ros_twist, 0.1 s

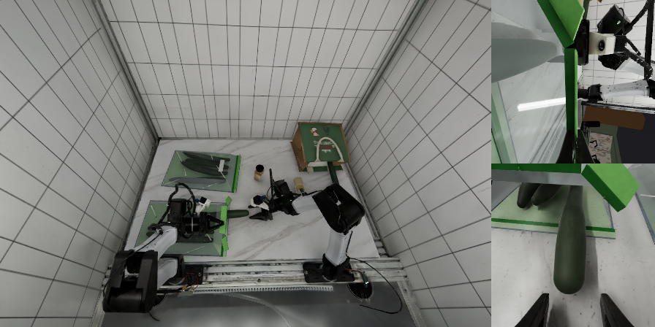R 253 2 23, -7 89 -46, 100 8 0, 49. L 170 135 101, 11 -97 -23, -1 -23 97, 1. Camera -137 67 909, 61 -4 -79, -2 -100 3

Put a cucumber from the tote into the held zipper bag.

right_twist: {linear: {x: 0.014, y: 0.046, z: 0.040}, angular: {x: 0.22, y: -0.04, z: -0.29}}
right_gripper: {position: 0.049}
left_twist: {linear: {x: 0.000, y: 0.000, z: 0.000}, angular: {x: 0.00, y: 0.00, z: 0.00}}
left_gripper: {position: 0.000}
